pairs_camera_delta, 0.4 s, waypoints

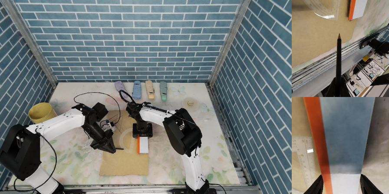R -18 222 913, -2 67 74, 100 -1 3, 58. L -152 246 756, 58 77 28, 80 -46 -38, 6. Camera 862, 1 -66 -75

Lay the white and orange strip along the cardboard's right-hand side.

R: position x=+0 y=+4 z=+5 rotation rx=+0.2 ry=+0.3 rz=-0.3 grip=+15 | L: position x=+0 y=+0 z=+0 rotation rx=+0.0 ry=+0.3 rz=+0.0 grip=-6
